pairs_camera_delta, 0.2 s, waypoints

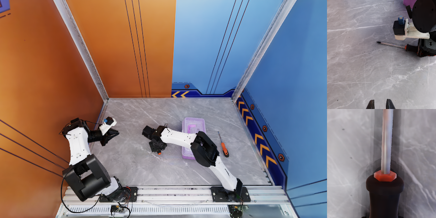R -40 267 912, -6 54 84, 92 -29 26, 28. L -267 137 760, 66 1 75, 58 62 -52, 11. Camera 880, 0 -65 -76

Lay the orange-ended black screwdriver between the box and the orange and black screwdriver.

R: position x=+4 y=+4 z=+0 rotation rx=-0.5 ry=-0.3 rz=-1.1 grip=-7 | L: position x=+0 y=+0 z=+0 rotation rx=+0.1 ry=+0.0 rz=+0.1 grip=+1
